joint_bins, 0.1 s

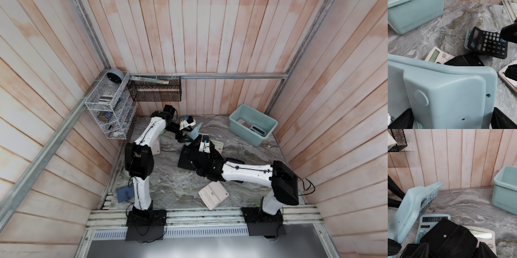R joints 65 97 66 0 69 30, 317 -7 236, 97 -13 -21, -13 -99 -1, 49. L joints -14 116 108 -66 54 65, 387 66 214, -4 -82 -57, -100 -1 9, 78. Camera -120 66 893, 63 -2 -78, -3 -100 0

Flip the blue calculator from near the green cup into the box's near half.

132 131 122 145 129 131 146 124 132 134 128 135 118 161
